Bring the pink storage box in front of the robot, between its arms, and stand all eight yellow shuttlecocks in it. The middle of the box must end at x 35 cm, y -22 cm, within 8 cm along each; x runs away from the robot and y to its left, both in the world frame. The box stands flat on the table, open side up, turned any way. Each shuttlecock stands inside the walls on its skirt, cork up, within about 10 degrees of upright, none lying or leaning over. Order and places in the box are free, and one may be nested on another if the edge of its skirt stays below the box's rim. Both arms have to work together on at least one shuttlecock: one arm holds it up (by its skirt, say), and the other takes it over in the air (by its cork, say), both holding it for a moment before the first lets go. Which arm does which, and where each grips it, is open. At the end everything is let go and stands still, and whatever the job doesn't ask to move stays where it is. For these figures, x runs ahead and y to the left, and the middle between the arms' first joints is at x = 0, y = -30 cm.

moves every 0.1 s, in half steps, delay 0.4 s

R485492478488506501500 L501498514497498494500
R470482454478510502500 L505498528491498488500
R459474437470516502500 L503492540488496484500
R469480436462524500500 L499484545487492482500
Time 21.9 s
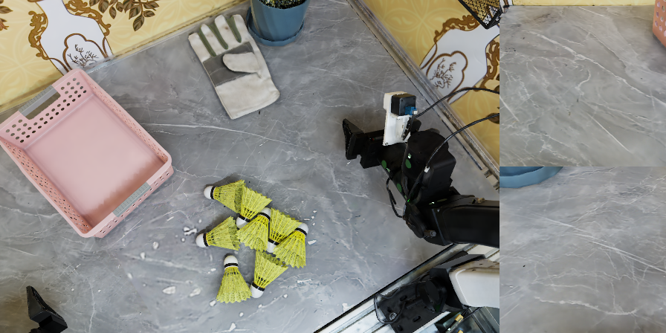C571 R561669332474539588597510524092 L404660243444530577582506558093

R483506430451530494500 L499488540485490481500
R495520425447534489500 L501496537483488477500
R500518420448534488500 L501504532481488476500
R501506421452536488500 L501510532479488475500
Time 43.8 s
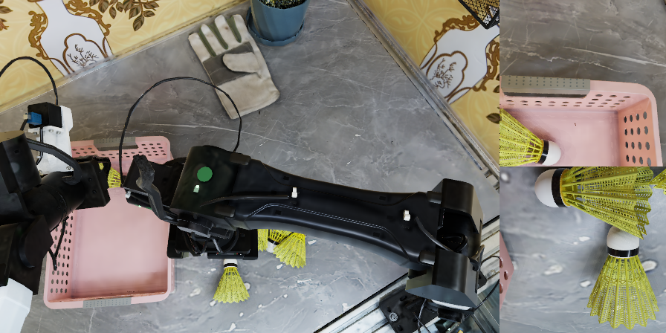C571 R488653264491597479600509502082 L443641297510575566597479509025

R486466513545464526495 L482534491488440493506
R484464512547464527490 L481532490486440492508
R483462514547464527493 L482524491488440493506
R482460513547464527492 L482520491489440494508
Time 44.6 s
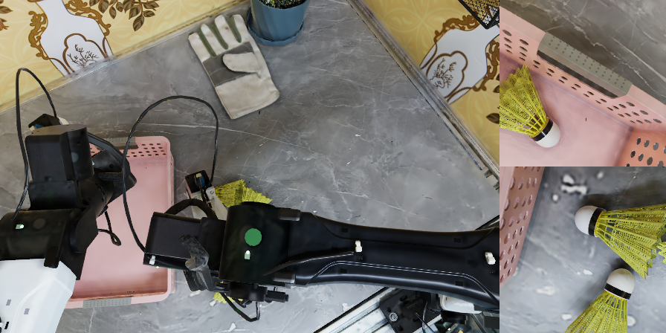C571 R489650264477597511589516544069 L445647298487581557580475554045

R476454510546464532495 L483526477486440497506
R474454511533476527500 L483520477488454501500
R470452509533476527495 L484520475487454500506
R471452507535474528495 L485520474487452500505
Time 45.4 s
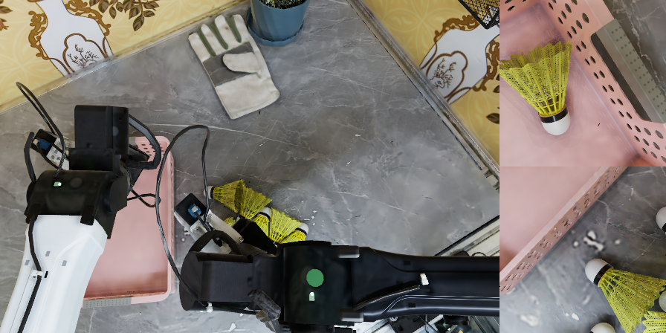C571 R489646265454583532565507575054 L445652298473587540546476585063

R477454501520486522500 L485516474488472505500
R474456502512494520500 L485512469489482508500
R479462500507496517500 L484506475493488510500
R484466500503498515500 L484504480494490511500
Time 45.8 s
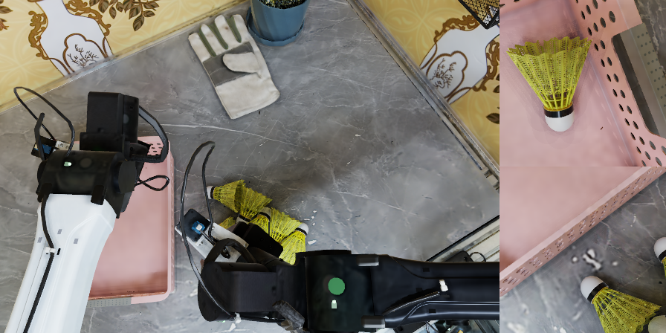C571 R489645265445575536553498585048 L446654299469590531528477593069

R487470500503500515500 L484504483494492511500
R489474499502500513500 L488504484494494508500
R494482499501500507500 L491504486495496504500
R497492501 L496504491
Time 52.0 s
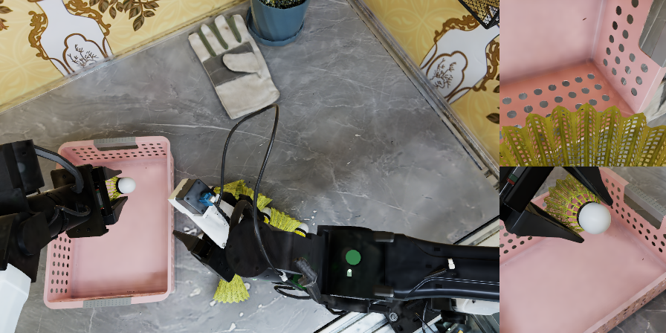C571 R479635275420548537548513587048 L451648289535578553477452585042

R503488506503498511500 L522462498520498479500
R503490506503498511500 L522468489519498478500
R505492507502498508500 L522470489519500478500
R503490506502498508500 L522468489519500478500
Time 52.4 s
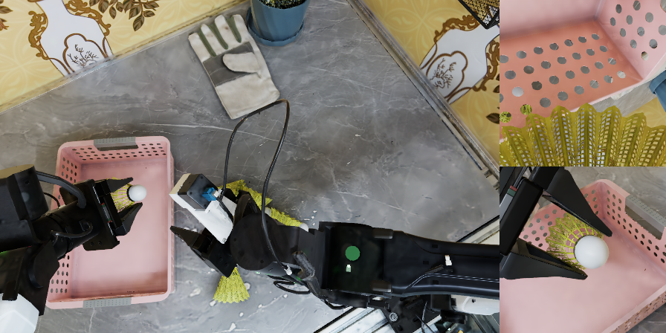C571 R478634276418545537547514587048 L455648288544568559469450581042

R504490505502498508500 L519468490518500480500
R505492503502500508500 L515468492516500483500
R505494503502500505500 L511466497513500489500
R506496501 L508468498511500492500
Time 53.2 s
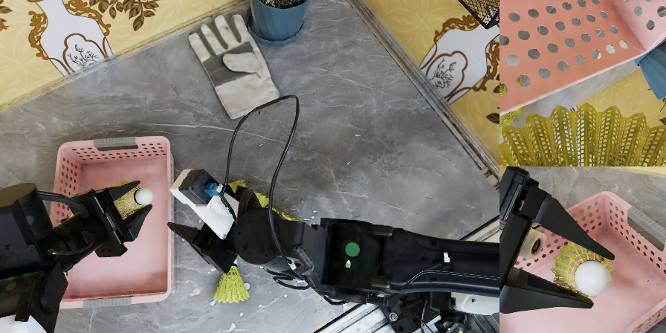C571 R477633277416541536546516588048 L459648286551557565460449576042

R502494501 L505488496
hold
hold
hold
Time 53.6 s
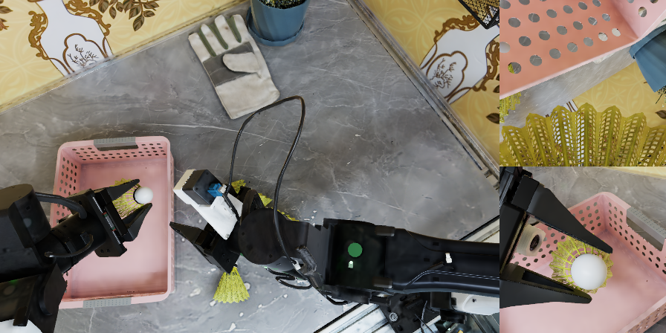C571 R478632277416540536545516588048 L459644286552554567460447574042

hold
hold
R476508510487506502500
R453516520476512503500
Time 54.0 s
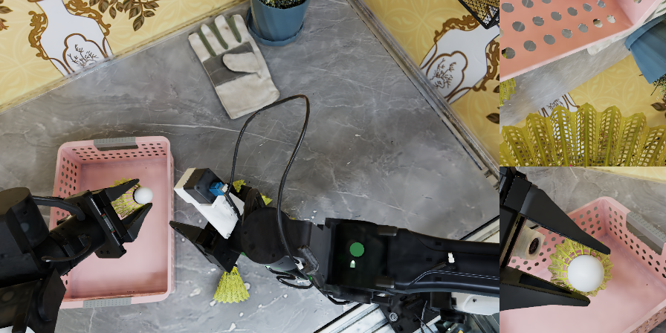C571 R478632277416539536545516588048 L460644286553552567459447574042

R432522529466518504500
R422524531460520506500
R434524526465516506495
R446526521473512504495
R459524517481508501500
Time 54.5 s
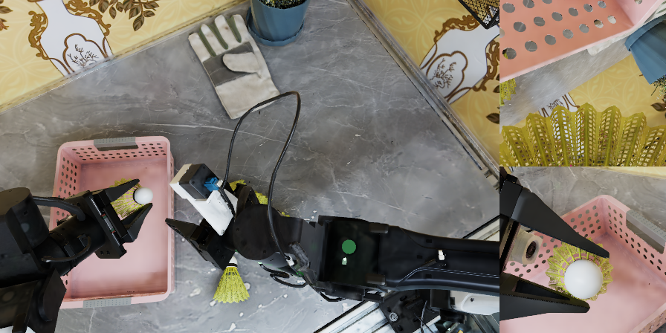C571 R475633279416541537548520586048 L460644286553552567459447574042

R466522513488504501500
R471516512493502501500
R472512510
R476504507496502503495
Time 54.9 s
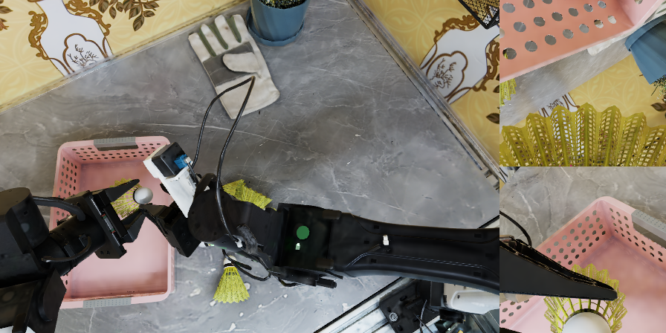C571 R465637283418544537553533578044 L460644286553552567459447574042

R479500505496502503495
R484498505496502503490
R484498505496502503490
R484500505497502501490
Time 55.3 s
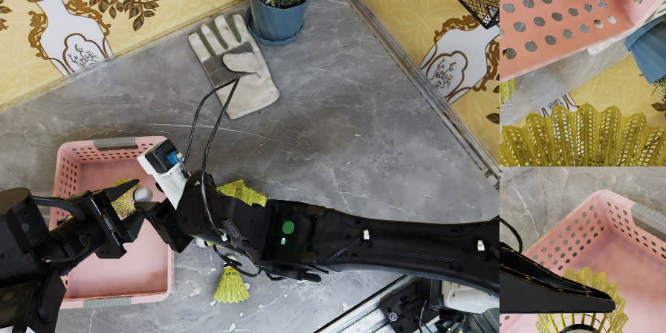C571 R463640284419546536554535577041 L460644286553552567459447574042

R486502506497502501490
R490504506498502499490
R495506504498502499490
R498504504498502499495
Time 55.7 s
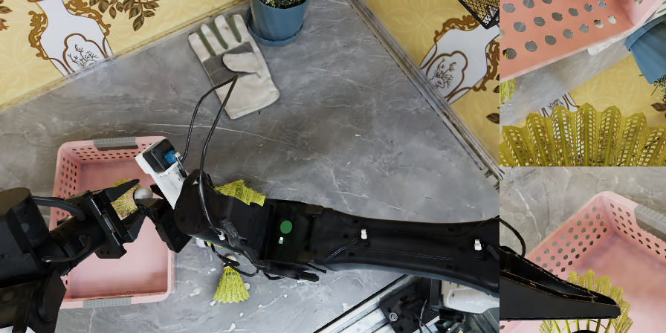C571 R462639284418545536554536577029 L460644286553552567459447574042

R501504503500502500495 L504500500
R501504503500502500495 L504500500
R501504503500502500505
R501504503
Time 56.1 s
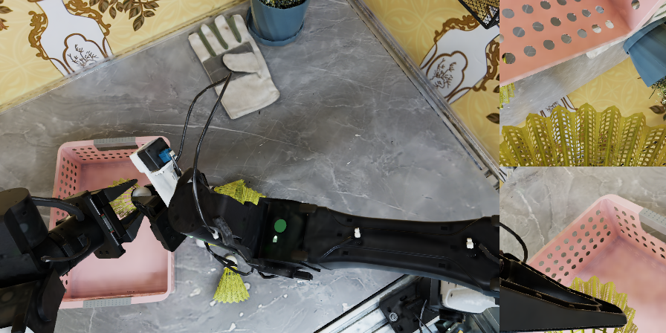C571 R460639284418545536553536577024 L459644286551553568458447574042

R501504503
L503498499500502500539
L503498499500502500539
L500498500500502500522
R501494498
R502494496
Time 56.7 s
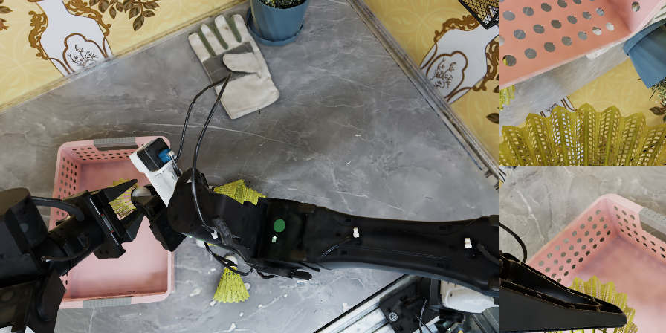C571 R460639284418545536554536576024 L459644286552553567458447574050

R502494496
R515480490501496494500 L478496490
R527468483501492489500 L457492479
R521470477502484476500 L440490468
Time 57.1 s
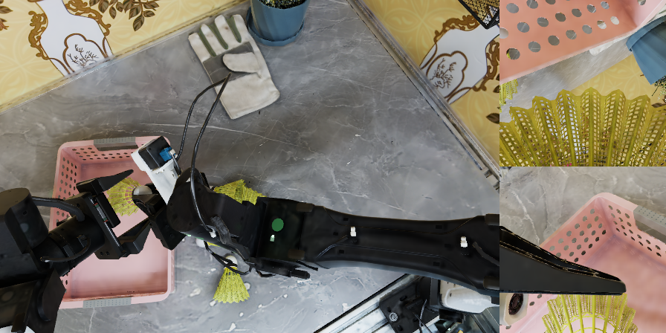C571 R460640285419546537555537575024 L460644285553552567458448574079

R507470470504474468500 L434482462
R495484468504468459500 L440474459
R496516466502464449500 L446468457508504502500
R497554467499464438500 L446464457508504502500
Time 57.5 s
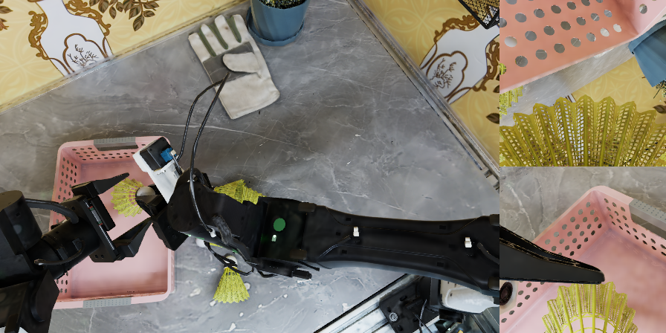C571 R462640284421550536556534576024 L455645283552554566458449575079

R503572465497464433500 L447464455508504502500
R509570466497464433500 L448466456506506501500
R512558465498462436500 L449468455506506501500
R521546470497470451500 L471476466504506500500
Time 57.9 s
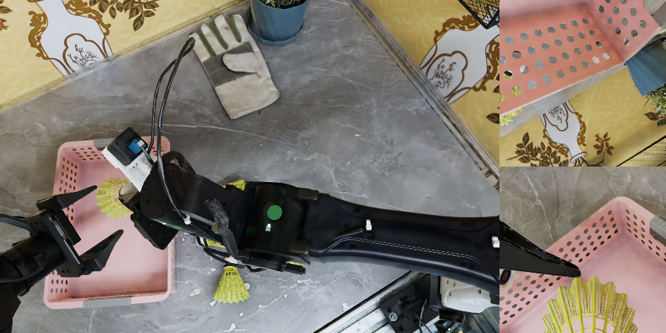C571 R458631282424558528549524584024 L444645278552554567456449574079

R523544469496472452500 L474484468503506499500
R526544469496474452500 L478490470499506497500
R515536472496474457500 L469488472
R521538473497480464500 L477494479
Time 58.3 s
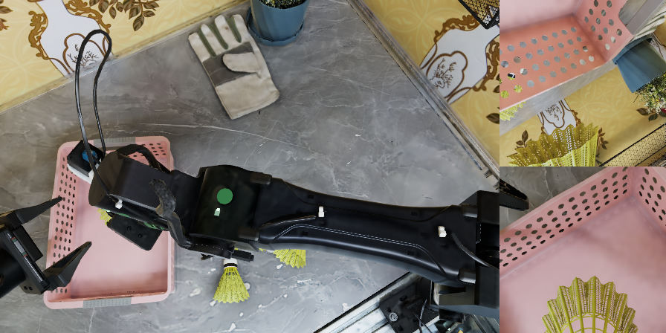C571 R454636280435574520543513590024 L435641273551552568457447573079

R529540472494482465500 L486498479
R526534473495484468500 L490498481
R516526475495484472500 L484496483
R519528474495484472500 L483496484
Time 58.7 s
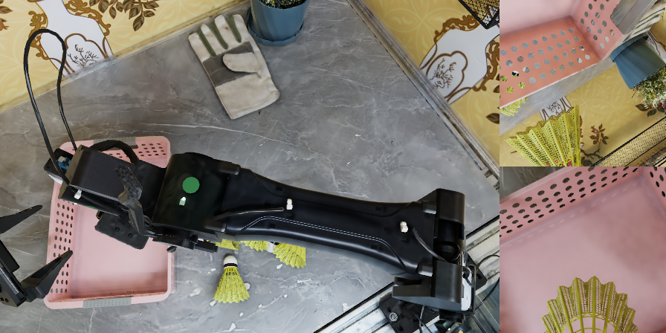C571 R453638280447583516535505593024 L429638269551552568458446573079

R522530471495484472500 L485496485
R521530470495484472500 L485496485
R522530468495486472500 L485496485
R523528469493488476500 L491496488
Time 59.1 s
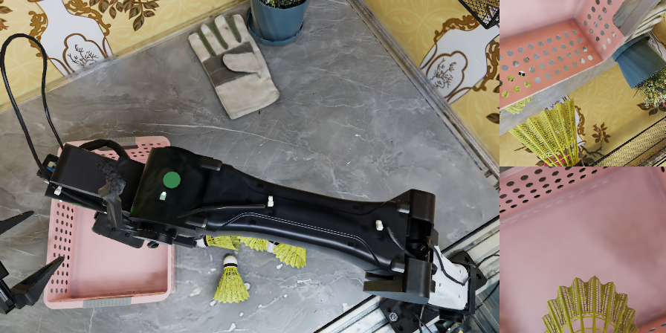C571 R453639280453587514531501595025 L427638267552552567459446574079

R528530469492490477500 L496498491
R529528470493490480500 L501498494
R523522474492492485500 L500498496
R518520475493492487500 L499498497
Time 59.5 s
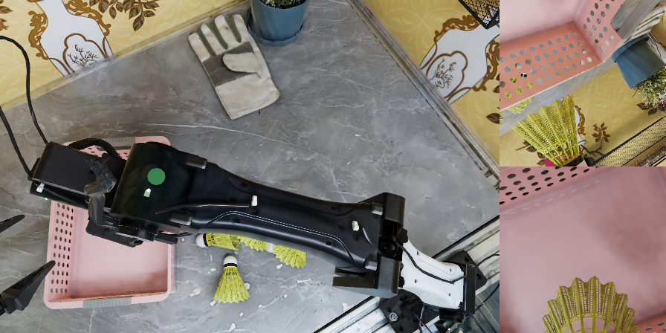C571 R452640279457589513528500596025 L425638266552552567459446574079

R514518478494494490500 L499496497
R509514484497496494500 L499498497
R504510493
R504506497
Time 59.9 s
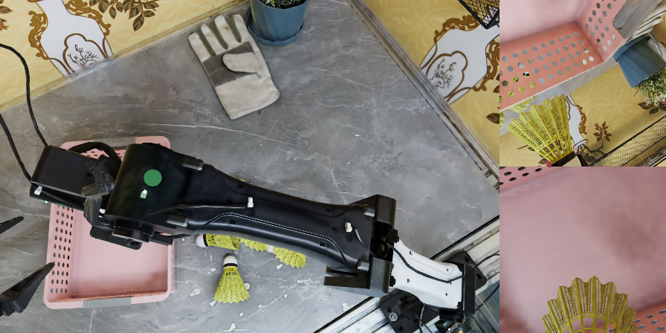C571 R454641278462592511526499597025 L425638266553552567459446574079

hold
hold
R499496502
R498494504
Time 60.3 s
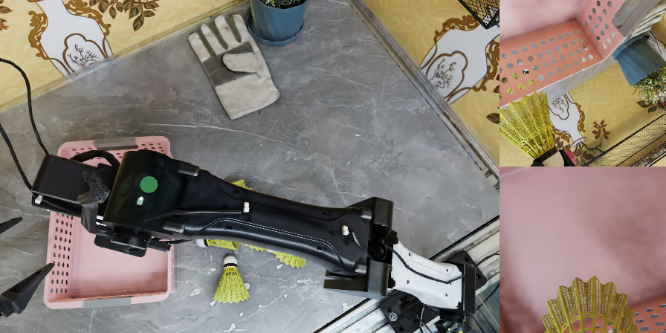C571 R455643275465593509524500597025 L424638265553552567458447574079

R498492504
R498492504
R499494502
R499494502
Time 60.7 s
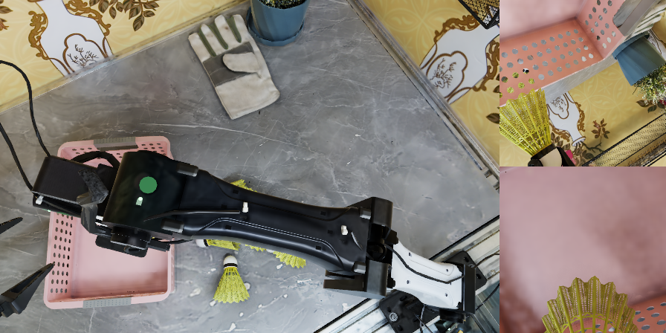C571 R455644275465593508524500597025 L425638265554551567458447574079

R499494502
R499492502
R499494502
R499494502
R499494502
R500494500
R500494500
R500494500
R500494500
R496520500496500503500
R491546500495500504500
R489568499494500506500
R480568499495500513500
R474562502496500516500
R475558505499502515500
R477546506500502513500
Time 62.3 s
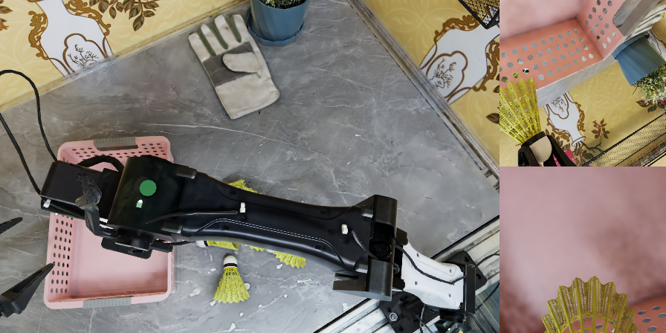C571 R457652275468595507524501597025 L425638265554551567458447574079

R481540506501502512500
R484524505501502512500
R486516504499502511500
R489508503500502509500
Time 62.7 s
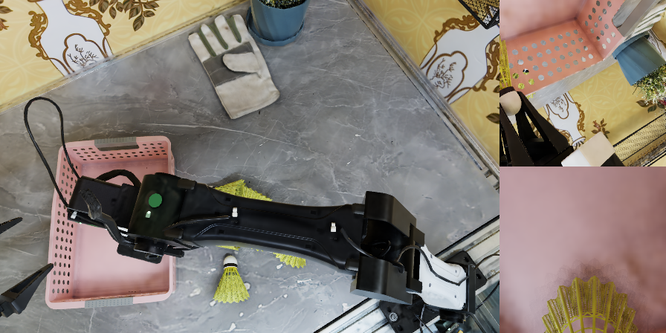C571 R457663274467594505523503597025 L425638265554551567458447574079

R492512502
R496512503
R501512503
R504512502498502499522
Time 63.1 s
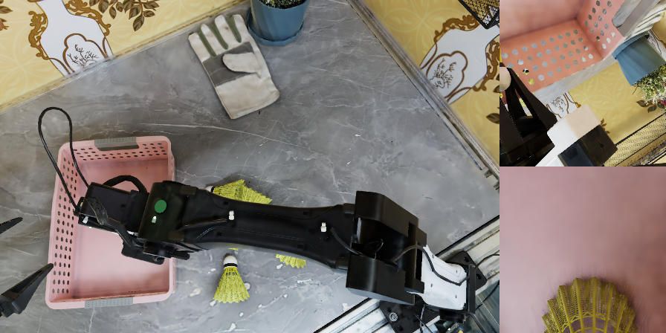C571 R455669274463593505523503597024 L425638265554551567458447574079

R506512501497502496522
R506510501497502496513
R504508500
R504506502
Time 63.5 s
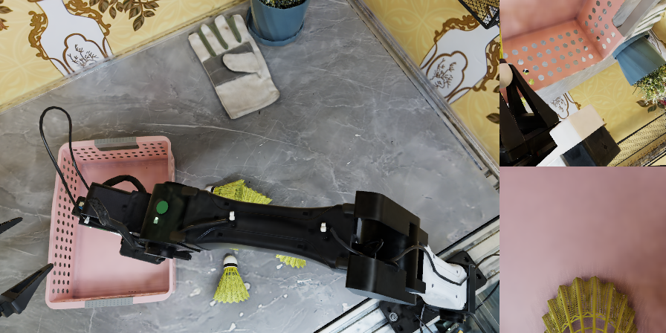C571 R454669274461592506523504597028 L425638265554551567458447574079

R504506502
R511480501
R516454500
R521434495496514495500
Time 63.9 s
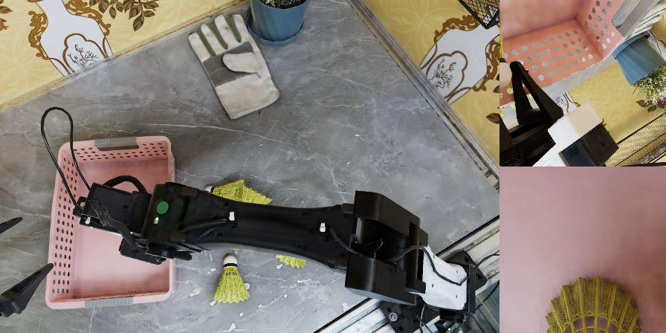C571 R454670274461592506523504597045 L424638265553551567458447574079

R520412493493526496500
R531414485492538494500
R546426477491544491500
R563452471490550485508
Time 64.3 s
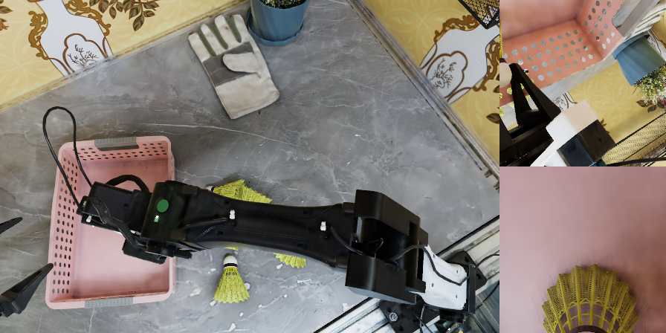C571 R456669274465593505525505597045 L424638265553551567458447574079

R566468461491550484508
R567478459491552484512
R571486461492552482508
R572490464490554481512
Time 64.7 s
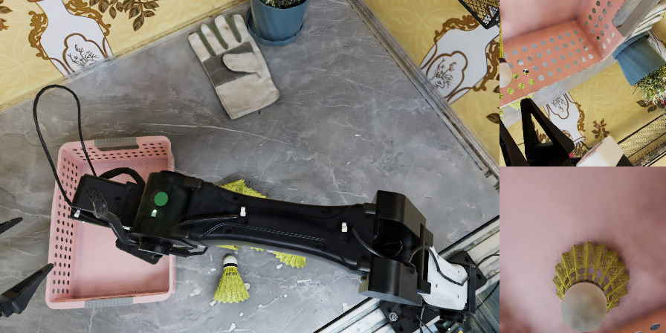C571 R461658273469595506544509589049 L425638265554551567458447574079

R571490465492554482508
R571488465492554482512
R572488464492554482508
R572486464493554483512
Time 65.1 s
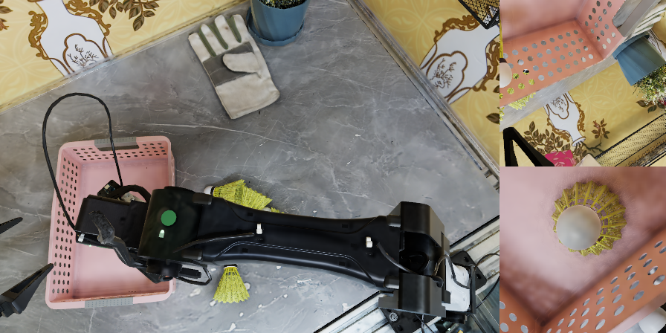C571 R469656267477597506565511575064 L425638265554551567458447574079

R574488463492554482508
R555488473496538486500
R550490475496534486500
R547492475496532486500
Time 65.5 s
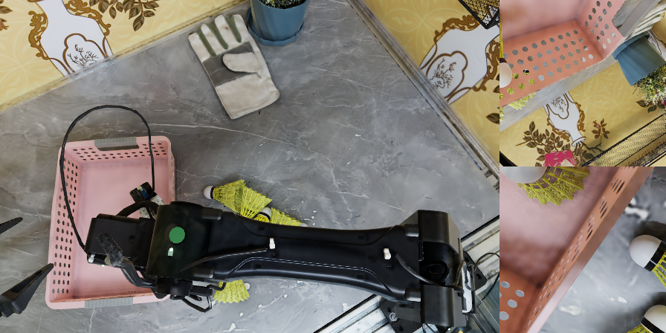C571 R477655262485599505581509557077 L425638265554551567458447574079

R551494473494530486500
R542492477497522489500
R537490477496518491500
R534490480498516492500
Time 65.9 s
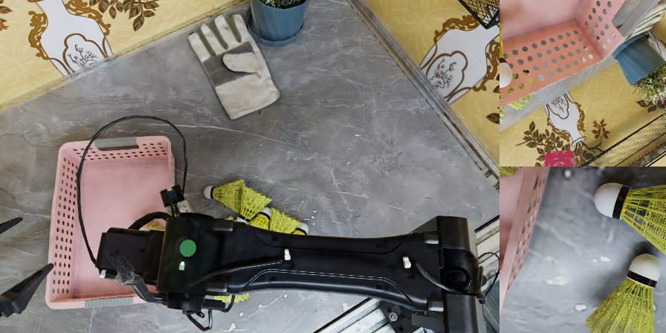C571 R484654258492600503593506536083 L425638265554551567458447574079

R534492480497514489500
R535492480498512490500
R535492480498512490500
R535492480498512490500
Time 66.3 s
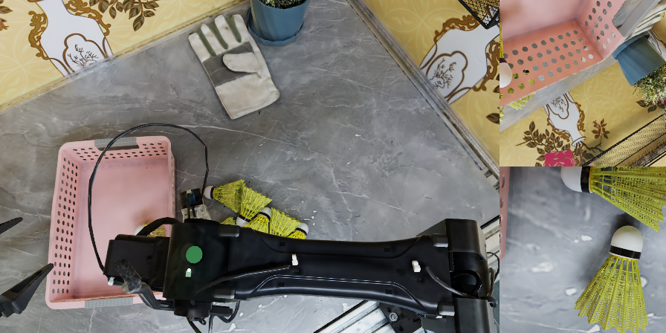C571 R487654256496600502596504526083 L425638265554551567458447574079

R533492481498510492500
R528494486499506493500
R524494490499502493500
R518494492501500494500
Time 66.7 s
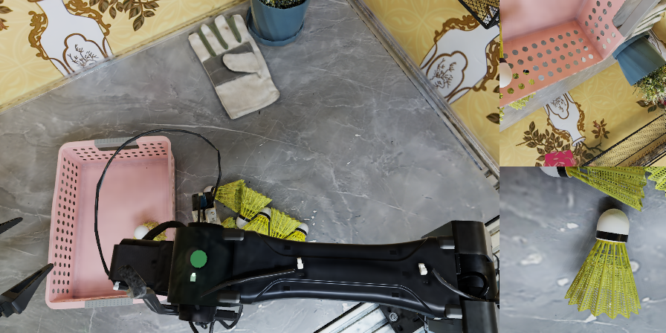C571 R490654254498600500598502519083 L425638265554551567458447574079

R518494492501498494500
R517494493503498495500
R517494493503498495500
R514494494503498495500
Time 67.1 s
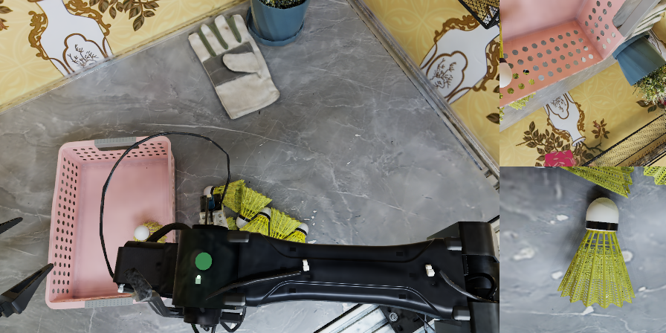C571 R492653253499600498599501514083 L425638265554551567458447574079

R513496498
R508498502
R503498504
R500498504
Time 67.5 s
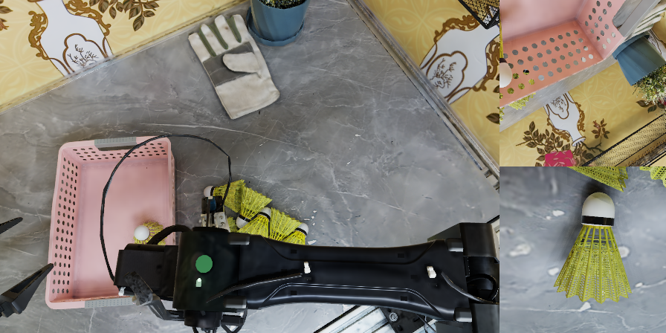C571 R493653252500600498599500515083 L425638265554551567458447574079

R498500504
hold
hold
hold
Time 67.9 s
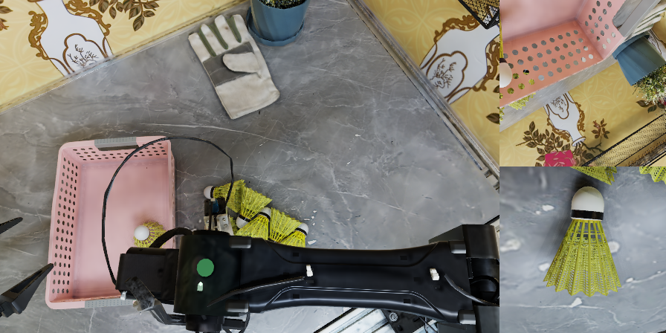C571 R494653252502600498599498515083 L425638265554551567458447574079

hold
R498526492499502502500 L505498503508506506500
R498552483499506502500 L512496504514512512500
R498574478499510502500 L519494508519518515500
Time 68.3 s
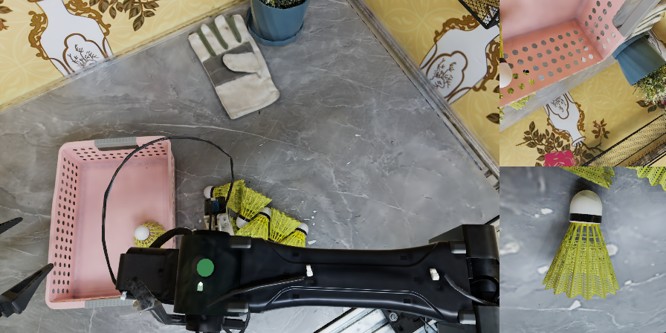C571 R494653252502600499599498515083 L425638265554551567458447574079

R488582475500512504500 L525490509524522519500
R480580482500512509500 L527486510527524521500
R477580488500512509500 L530486512530526521500
R476576494500508509500 L530482512530526521500
R477570497498506508500 L530478512532526522500
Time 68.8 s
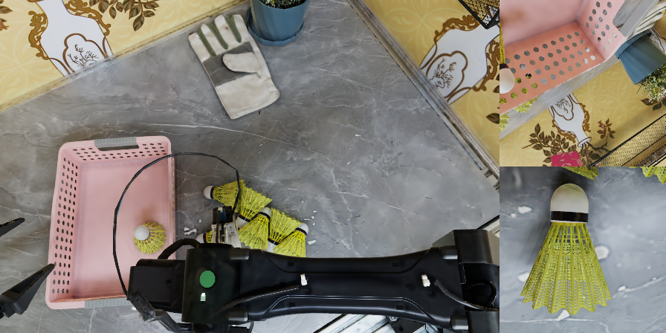C571 R497660250505600500599495513083 L425638265554551567463443573079

R480562499499502506500 L530478512532526522500
R485558499 L531478510532526522500
R487552500 L531478510532526522500
R491550500 L531478510533526522500
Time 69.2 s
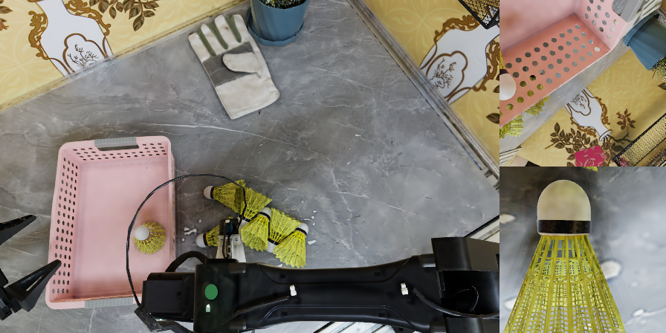C571 R497672248502600500600498508083 L428639267556550566477433570079

R494542499499500497495 L531476510533526522500
R496536498498500495495 L531476510534526521500
R498502499498500495490 L531474510534526521495
R500474500498500495490 L531474510534528521495
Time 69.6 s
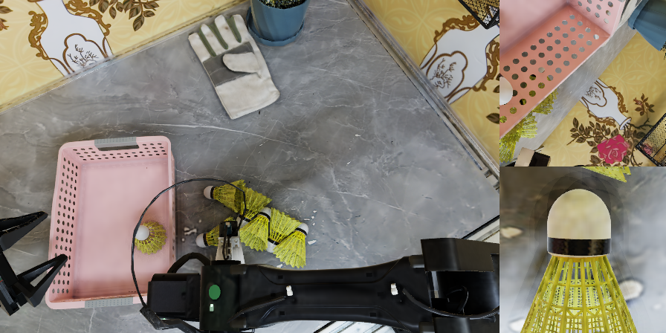C571 R495676248499600500600501508083 L431639268559548565491424564079

R498456499502492501490 L531476510533528522493
R499448502507482508490 L531476510533528522500
R502450505512470516490 L528476511533526522494
R499450511514460521490 L528476511534526521500
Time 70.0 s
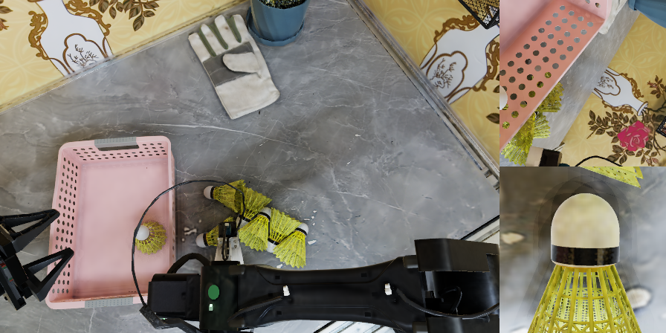C571 R495675248500600500600500508071 L435638269562546564504417556076

R496462520517456523490 L527474512534526521494
R488472527519454524492 L527474512534526521500
R479478534520452527500 L526474514534526521494
R472480539519450528500 L525474516534528521500
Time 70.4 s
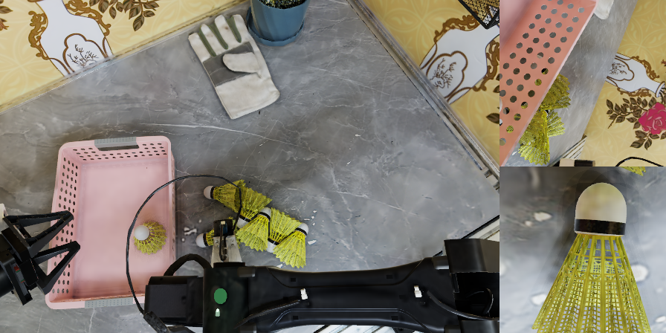C571 R494666248492600503598507517056 L438638270565545561518413546069

R468482546520450531500 L525474518534528521494
R464484551520452534500 L527476517534528521495
R461484552520452534500 L528480515533526520493
R458482548520450535500 L529480513531526519500
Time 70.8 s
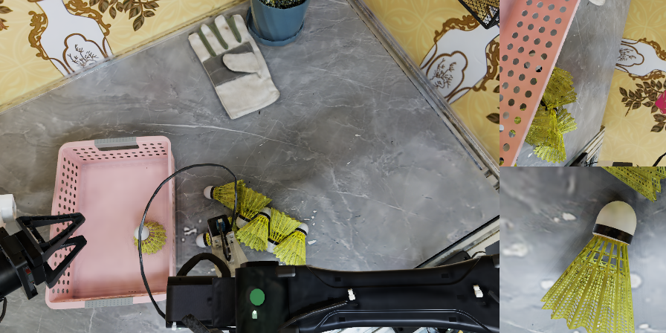C571 R495662251480598507591516540049 L442637271567544559530410533062

R455480546519448537500 L526478514533526520494
R455480542519446537500 L525478516533526520500
R452478538519446537500 L525480513533526520500
R452476535518444539500 L526480514531528519500
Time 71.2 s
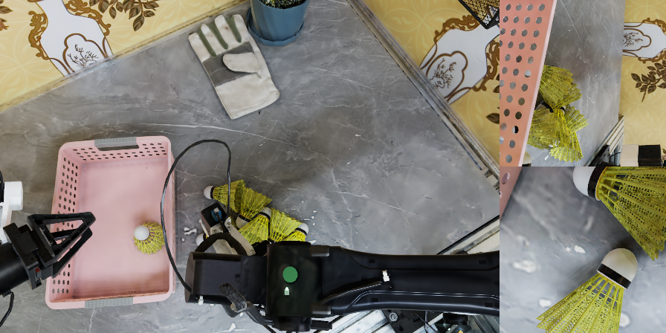C571 R494660258467594510578522559049 L445636272570544557541411518054

R452474535517444541500 L526482514530528521500
R453472536517444541500 L526480514530526521500
R452468534518444542500 L527482512530526521500
R453466532518442542500 L526484511530526521500
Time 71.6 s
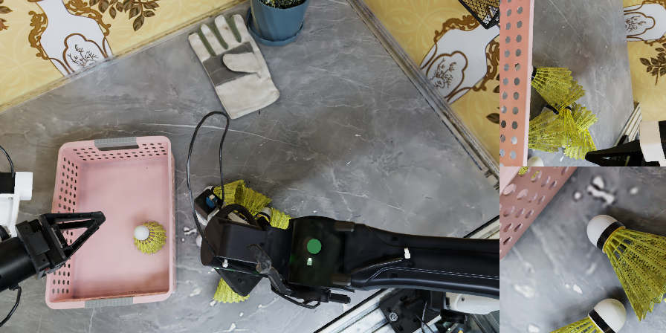C571 R493660265455589509563525574049 L448635273571544555550413505050

R454464530519440544500 L525486513530526521500
R456464531519440544500 L523488512530526521500
R457466529519440544500 L523488512529524522500
R459470526520440543500 L523488512529524522500
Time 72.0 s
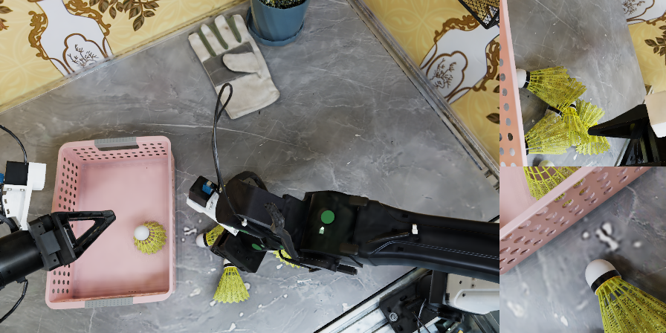C571 R490658272442582503542526587049 L451634274574544551556418489050

R463480523518442539500 L523488512527524521500
R465484520515448535500 L520488513525522520500
R466480516514454533500 L517490511523518517500
R468474508512464529500 L511492508516514513500
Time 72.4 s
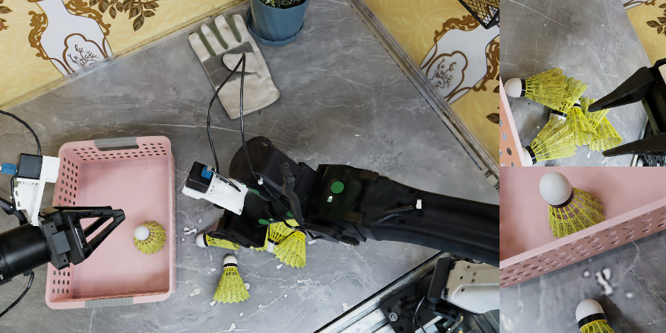C571 R486654279429570493514523596049 L455633276576545548561426472050

R468470510510468528500 L510492507515512510500
R471474512510470528500 L510492510515512510500
R472478519509470525500 L513492509515512510500
R473480520509472525500 L513490509514512512500
